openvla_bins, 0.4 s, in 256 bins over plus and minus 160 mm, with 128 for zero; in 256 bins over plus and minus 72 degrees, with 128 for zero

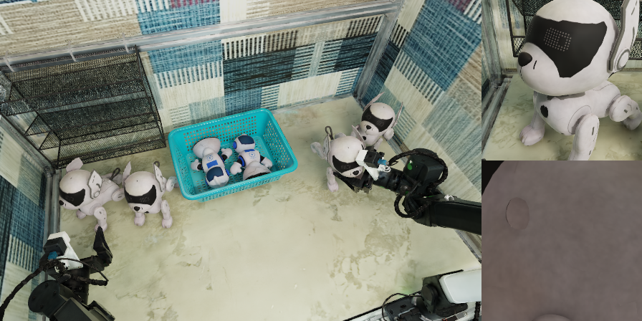R 280 5 808, -82 -34 45, 46 -87 17, 73. L -394 187 726, -25 -73 63, 97 -21 13, 91. Camera 823, 1 -57 -82

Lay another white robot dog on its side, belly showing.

131 137 122 142 150 112 89 128 128 128 128 128 128 255
